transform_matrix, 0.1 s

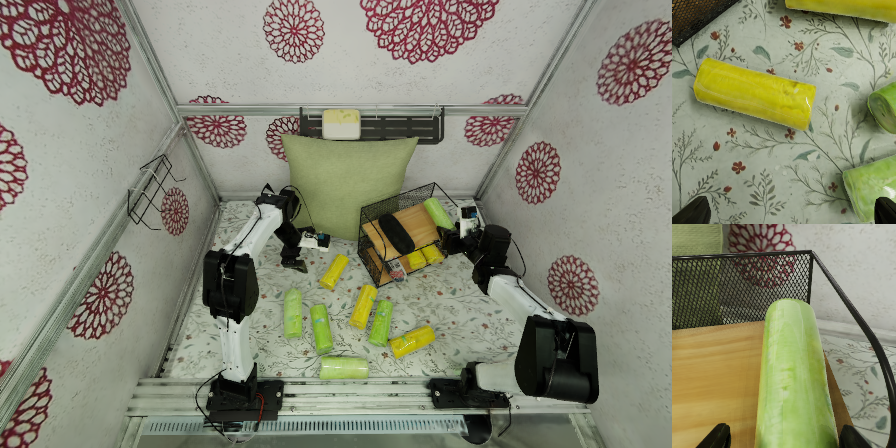R 426 -302 207, 92 23 -32, 25 -97 0, 61. L 359 145 142, -11 -42 -90, -97 24 1, 92. Camera -115 61 898, 63 -1 -78, -1 -100 0
right matrix: 0.314 0.248 0.917 0.426 0.080 -0.969 0.235 -0.302 0.946 -0.001 -0.324 0.207; gripper: 0.061
left matrix: -0.208 -0.972 -0.110 0.359 -0.878 0.235 -0.416 0.145 0.430 0.010 -0.903 0.142; gripper: 0.092

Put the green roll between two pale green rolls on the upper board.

right matrix: 0.371 0.223 0.901 0.400 0.093 -0.975 0.204 -0.298 0.924 0.008 -0.383 0.239; gripper: 0.062
left matrix: -0.208 -0.972 -0.111 0.359 -0.879 0.235 -0.416 0.145 0.430 0.011 -0.903 0.141; gripper: 0.093
